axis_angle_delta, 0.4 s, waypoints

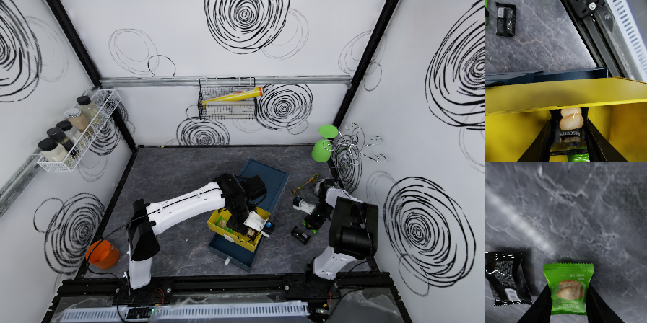R 238 -361 17, 1 10 -99, 72 -69 -7, 38. L 156 -69 168, -11 -23 -97, -86 51 -2, 41. Camera -158 -36 884, 67 -3 -74, -3 -100 1

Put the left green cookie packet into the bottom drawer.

right position: 0.5 -0.5 -0.3; rotation: -0.90 -0.37 -0.23 2.3; gripper: 5.6
left position: 0.3 -0.3 -0.1; rotation: -0.78 -0.63 -0.01 1.1; gripper: 5.6
